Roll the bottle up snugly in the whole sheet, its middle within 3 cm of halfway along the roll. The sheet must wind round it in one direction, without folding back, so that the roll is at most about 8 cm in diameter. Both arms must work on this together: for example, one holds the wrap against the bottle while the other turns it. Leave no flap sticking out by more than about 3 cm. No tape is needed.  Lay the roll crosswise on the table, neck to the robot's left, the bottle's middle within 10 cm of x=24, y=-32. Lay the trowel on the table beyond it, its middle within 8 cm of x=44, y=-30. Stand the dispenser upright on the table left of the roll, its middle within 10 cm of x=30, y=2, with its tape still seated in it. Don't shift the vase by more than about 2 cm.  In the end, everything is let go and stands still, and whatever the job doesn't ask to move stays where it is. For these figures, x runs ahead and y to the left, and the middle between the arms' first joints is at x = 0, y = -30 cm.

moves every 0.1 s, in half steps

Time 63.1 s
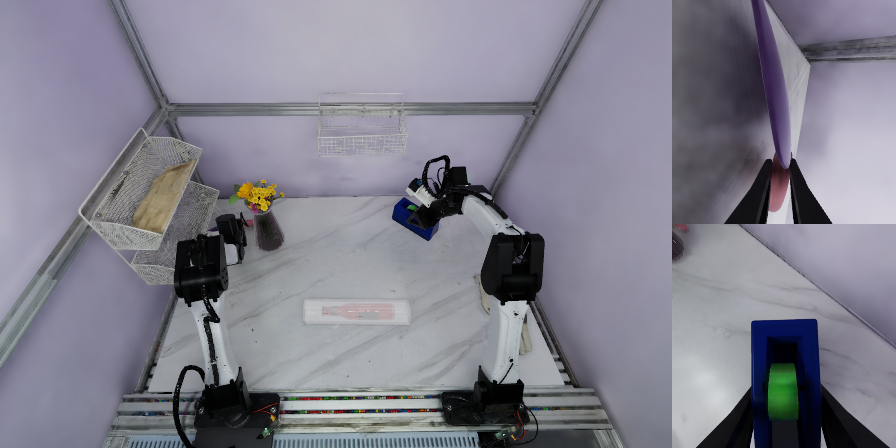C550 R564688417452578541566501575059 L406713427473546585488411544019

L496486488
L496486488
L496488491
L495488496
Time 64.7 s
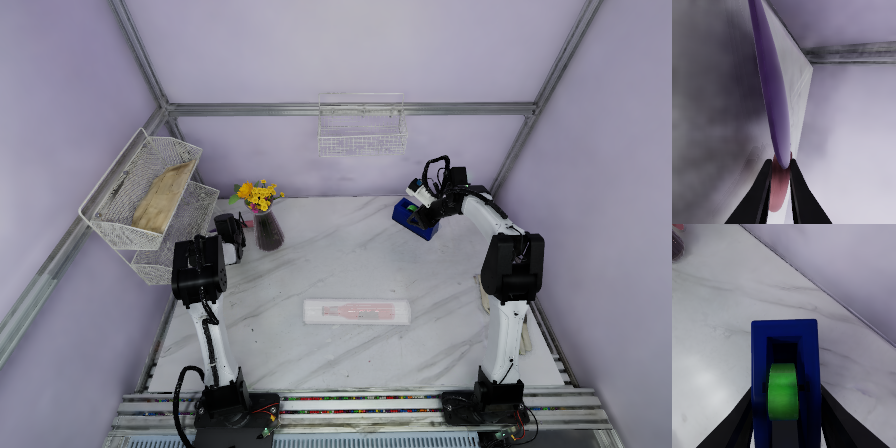C550 R564688417452578540566501575059 L405712425473548583485413546019

L486482473506472495490
L483474448510456490490
L481468432515444489490
L490468418516442488490
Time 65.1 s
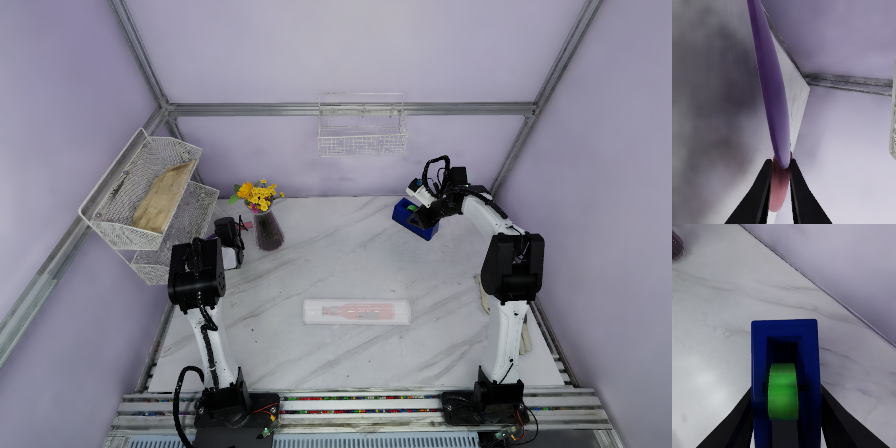C550 R564688417452578540566501575059 L403709416460548578473412540019

L496470412517442490490
L496480402512452496490
L493488394507460500490
L502496390497476507490
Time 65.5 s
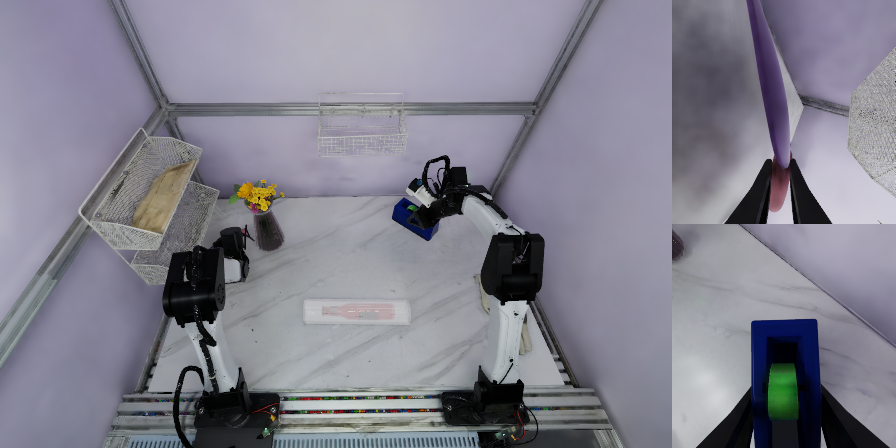C550 R564688417452578540566501575059 L403706400446546570463412530019

L510500391490490510490
L528494396487502517490
L538490399484508522490
L578502431476532522490
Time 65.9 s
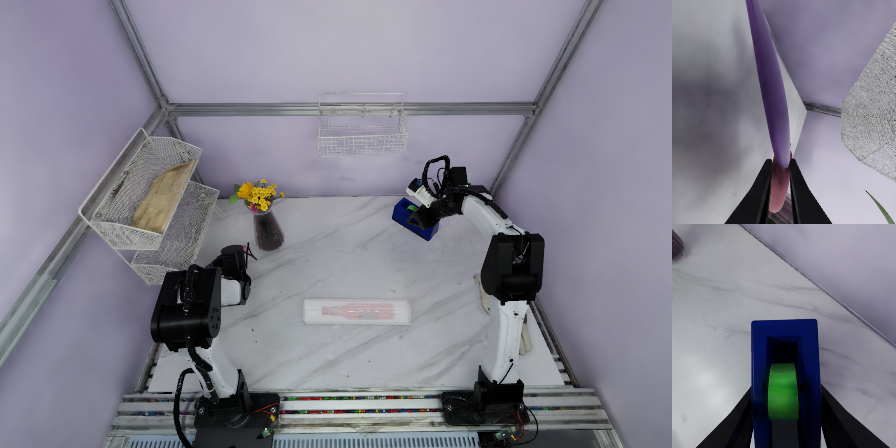C550 R564688417452578540566501575059 L408705382445547569468412535019

L611516462468552521490
L642520491473562514490
L662526502477566506490
L672526506484562499490
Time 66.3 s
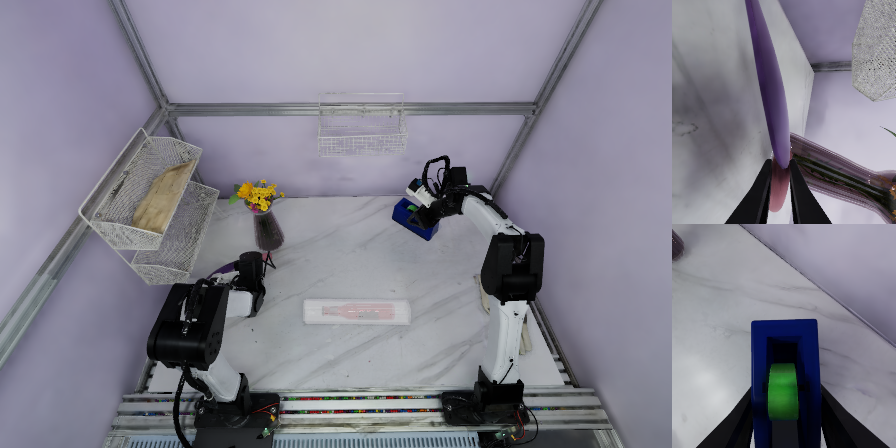C550 R564688417452578540566501575059 L430703381464549580486413547019

L672522509489558495490
L671520512491554491490
L672516516493552490490
L674512522493554490490
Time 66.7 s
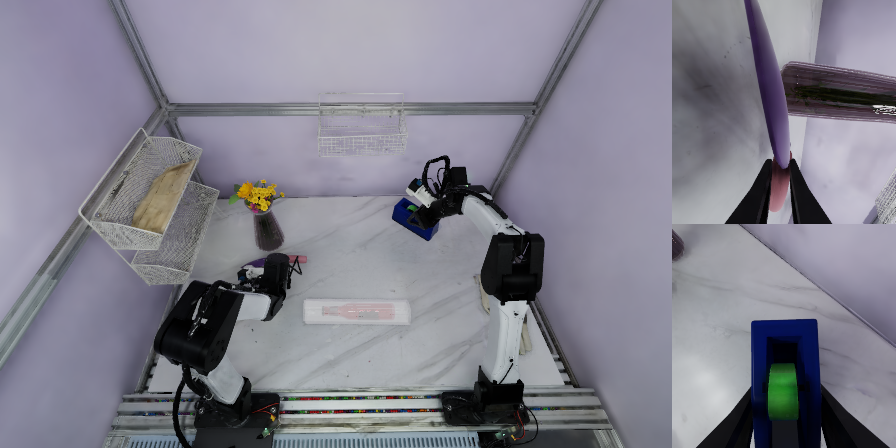C550 R564688417452578540566501575059 L458702383492549587496413549019

L677518520491556491490
L678524517490560497490
L681528515491566504490
L681530515495570506490
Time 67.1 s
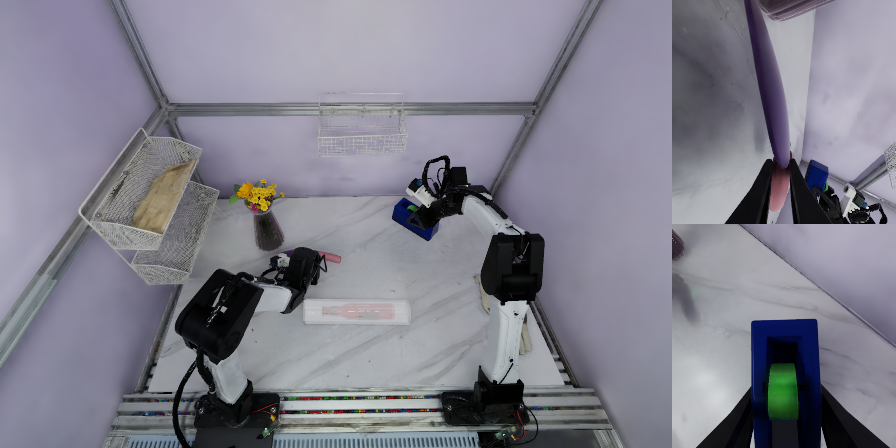C550 R564688417452578540566501575059 L486701387521549585508413548018

L681528515499570508490
L666530511500564507490
L652528509502556506490
L625526506502546506490
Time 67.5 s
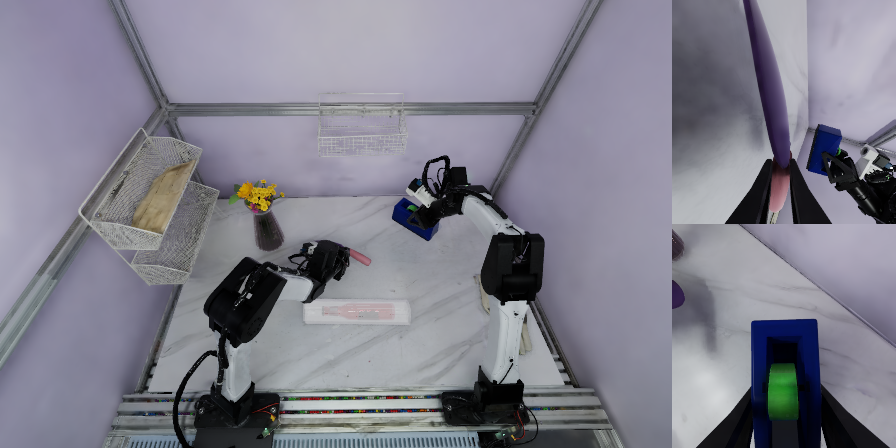C550 R564688417452578540566501575059 L510701391545546577521411541018

L607526504504538505490
L568542505505524504490
L537558507506510501490
L517572503500504503490
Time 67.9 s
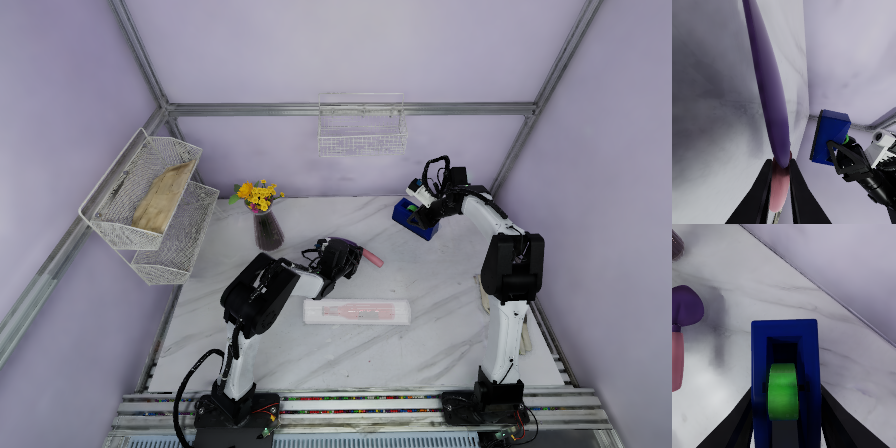C550 R564689417452578540566501575059 L519704392552544573525410536018

L510574497496504505490
L511558495496504505490
L511548495498504504490
L508542494495504506514
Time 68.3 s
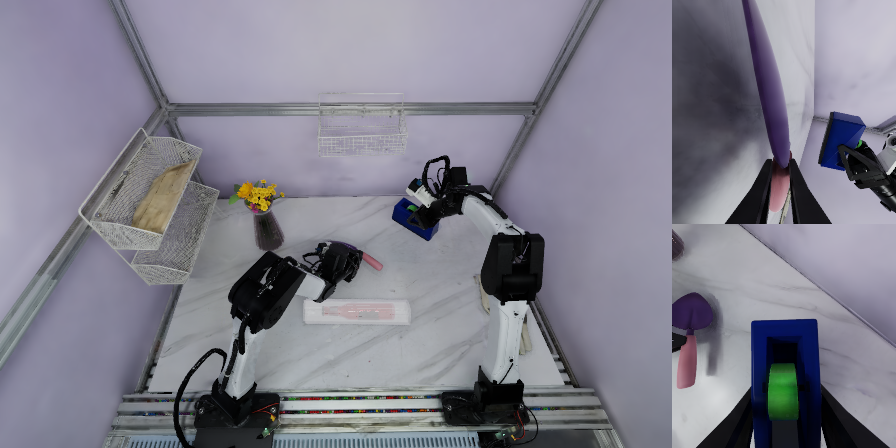C550 R564689417452578540566501575059 L519709392552545573525411537019

L507540493493504507510
L510528497495504506521
L513518501496504505512
L513518501496504505507
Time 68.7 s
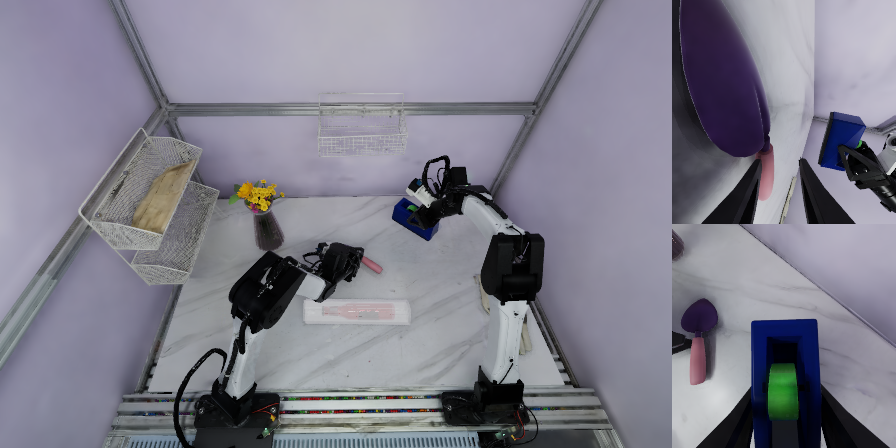C550 R564689417452578540566501575059 L520708393552545573525411537040

L512520499496502505500
L510524497495502506500
L509526496495504506500
L510524497496504505500
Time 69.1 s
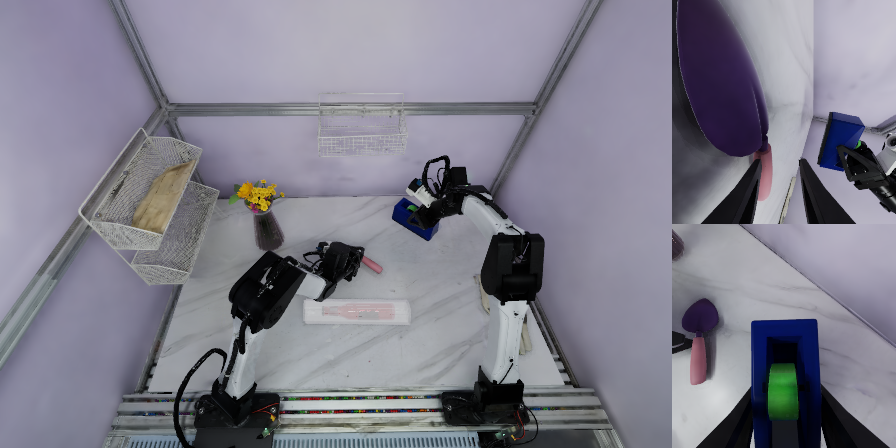C550 R564689417452578540566501575059 L520708393552545573525411537040

L509524496496504505500
L509524496496504505500
L506526495496502505500
L503524493496502505500
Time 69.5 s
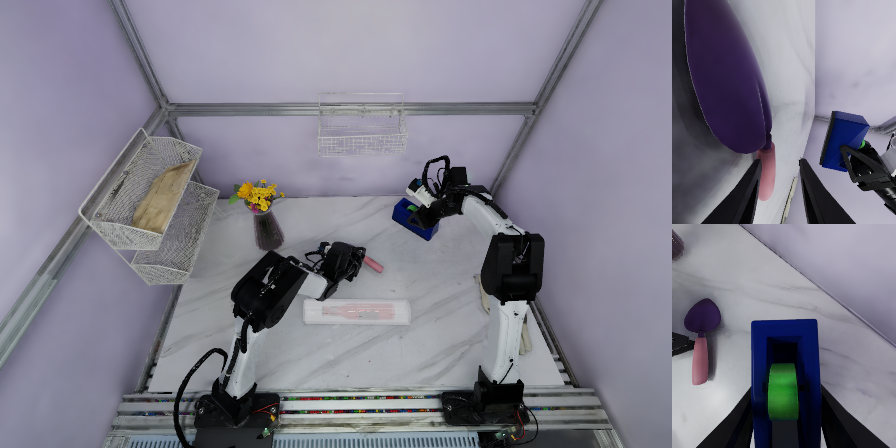C550 R564689417452578540566501575059 L521710393552546572527411537040

L499516496
L499504498
hold
hold
R473506490493502497490 L489490488
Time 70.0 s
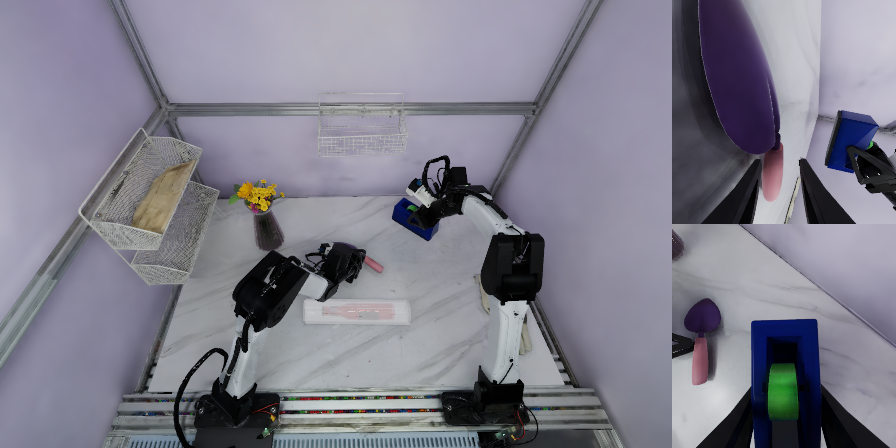C550 R564689417452578540566501575059 L521711392552547571528412538040

R446510480486504495490 L481480477
R405512467483504493490 L461468449
R368512457479502491490 L449442433502500499500
R350508456483500490490 L406436425499516530510
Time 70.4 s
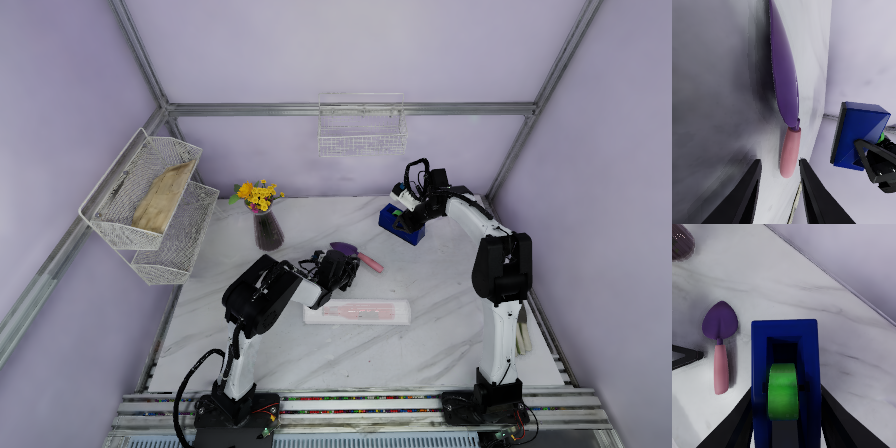C550 R548690411453582533564506577059 L515711383551552569532414540042

R353502461487502489490 L368450423495532565510
R365502467493506487490 L335450425492534575516
R376508471495510486490 L315456419487530574511
R381512468498512487490 L317470393479528570516
